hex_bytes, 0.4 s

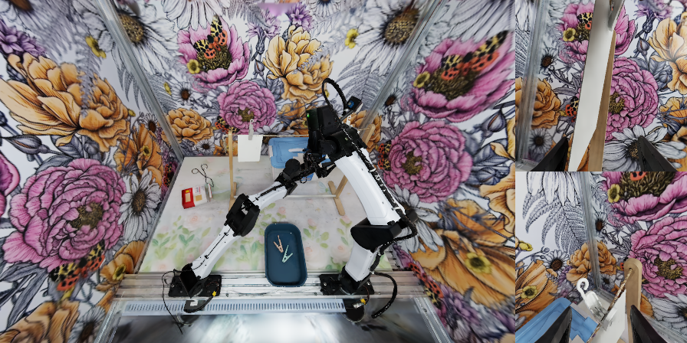R 319 326 489, 76 12 64, 63 8 -77, 54. L 322 480 484, 91 -38 17, 11 -17 -98, 66. Camera 795, 0 76 65, 100 0 0

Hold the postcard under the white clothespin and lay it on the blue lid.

7F88098888017FF7FE6E18568128488008008004CC
